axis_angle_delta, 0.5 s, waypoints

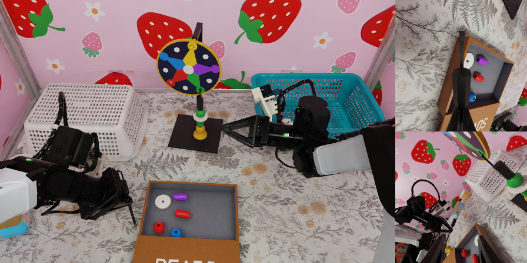R 387 -71 186, 22 97 -5, 55 -17 -82, 44. L 246 163 105, 29 -51 -81, 26 -77 58, 5. Camera -119 0 714, 69 1 -73, 1 -100 0

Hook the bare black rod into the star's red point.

right position: -5.6 0.5 -0.6; rotation: 0.22 0.94 0.25 24.3; gripper: 4.4
left position: 1.7 -6.8 3.4; rotation: -0.96 -0.26 -0.12 28.1; gripper: 0.0
